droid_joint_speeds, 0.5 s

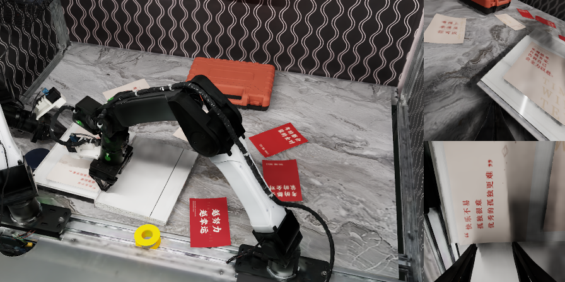R joints 73 125 96 -48 -4 -12, 133 147 49, 1 24 -97, 100 -8 -1, 56. L joints 36 115 54 -44 54 95, 285 345 24, 35 -75 -56, -82 -54 20, 0. Camera -569 -286 938, 70 17 -70, 23 -97 0

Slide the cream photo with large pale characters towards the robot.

[0.01, 0.06, 0.18, -0.17, 0.01, 0.00, 0.40, 0.00, 0.00, 0.00, 0.00, 0.00, 0.00, 1.00]
